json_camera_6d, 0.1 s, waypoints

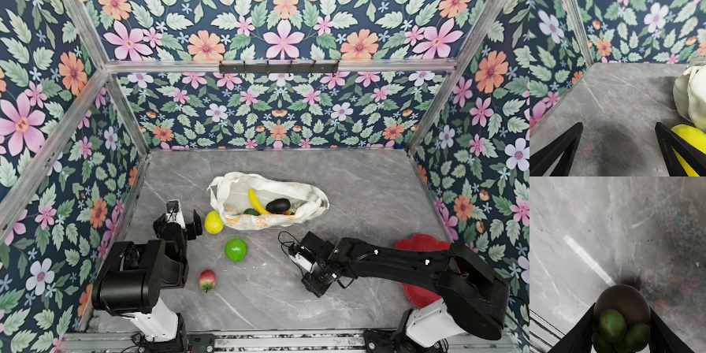R 150 315 843, -14 54 83, 66 -58 48, 57. L -283 129 923, -19 -55 81, 98 -10 17, 95. Camera 882, 0 -63 -78
{"right": {"position": [0.150, 0.315, 0.843], "rotation": [-0.736, -0.618, 0.276, 0.663, -0.576, 0.478], "gripper": 0.057}, "left": {"position": [-0.283, 0.129, 0.923], "rotation": [0.013, -0.831, -0.557, 0.981, -0.098, 0.169], "gripper": 0.095}}

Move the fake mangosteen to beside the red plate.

{"right": {"position": [0.161, 0.270, 0.797], "rotation": [-0.740, -0.616, 0.269, 0.657, -0.580, 0.481], "gripper": 0.052}, "left": {"position": [-0.283, 0.129, 0.923], "rotation": [0.013, -0.831, -0.557, 0.981, -0.098, 0.169], "gripper": 0.095}}
